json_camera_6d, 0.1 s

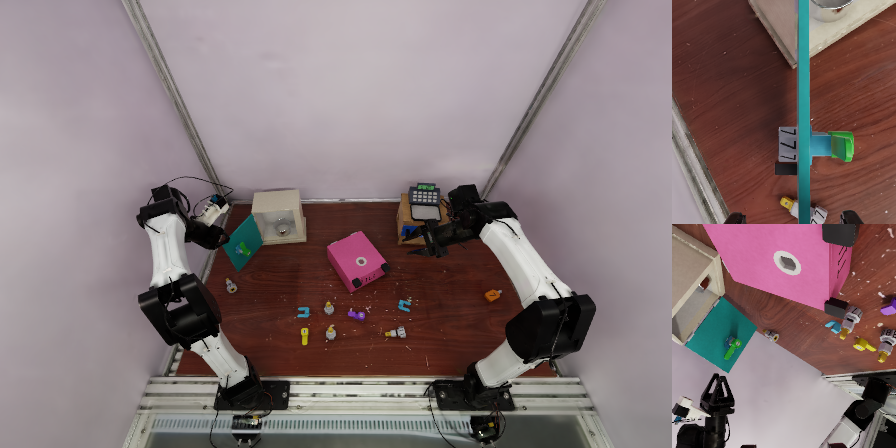R 209 63 761, -73 32 61, 27 95 -18, 30. L -364 39 832, 22 19 96, 89 37 -28, 44. Camera 873, -2 -64 -77
{"right": {"position": [0.209, 0.063, 0.761], "rotation": [0.633, -0.029, 0.774, 0.268, 0.946, -0.184], "gripper": 0.030}, "left": {"position": [-0.364, 0.039, 0.832], "rotation": [0.408, -0.909, 0.089, 0.887, 0.371, -0.275], "gripper": 0.044}}

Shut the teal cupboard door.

{"right": {"position": [0.210, 0.062, 0.761], "rotation": [0.633, -0.030, 0.774, 0.268, 0.946, -0.183], "gripper": 0.030}, "left": {"position": [-0.354, 0.046, 0.826], "rotation": [0.392, -0.915, 0.097, 0.883, 0.344, -0.319], "gripper": 0.044}}
